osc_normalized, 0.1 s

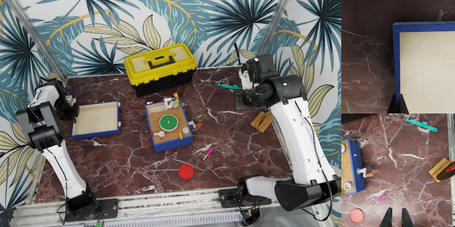R 267 -282 303, 49 0 -87, -1 -100 -1, 15. L 413 445 36, 1 1 -100, 7 -100 -1, 4. Camera -139 -7 882, 55 -3 -84, -8 -100 -1

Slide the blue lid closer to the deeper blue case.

[0.000, 0.000, 0.000, 0.000, 0.000, 0.000, 0.71, 0.000, 0.000, 0.000, 0.000, 0.000, 0.000, 1.00]
